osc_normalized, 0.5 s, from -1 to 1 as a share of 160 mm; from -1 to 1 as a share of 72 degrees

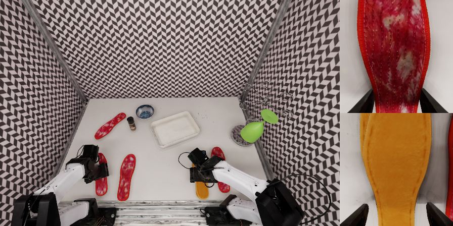R 165 -206 27, 17 -1 -99, -3 -100 0, 81. L 187 320 14, 18 7 -98, 34 -94 0, 63. Camera -117 -56 896, 63 1 -78, -1 -100 -2

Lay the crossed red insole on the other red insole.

[0.102, 0.126, 0.221, -0.001, -0.042, 0.037, -0.76, 0.001, -0.002, 0.032, -0.005, 0.001, 0.000, 0.14]
